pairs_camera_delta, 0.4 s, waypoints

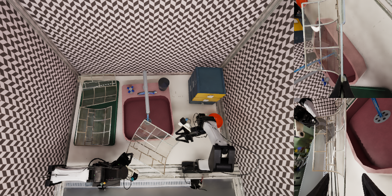R 197 246 982, -89 33 32, 16 -43 89, 51. L -95 343 917, 54 -21 82, -51 69 51, 1. Camera 1150, 0 -35 -94

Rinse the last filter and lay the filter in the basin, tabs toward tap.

R: position x=-23 y=+6 z=+10 rotation rx=+0.1 ry=-0.3 rz=-0.8 grip=+1 | L: position x=+0 y=+0 z=+0 rotation rx=+0.1 ry=-0.1 rz=+0.0 grip=-1
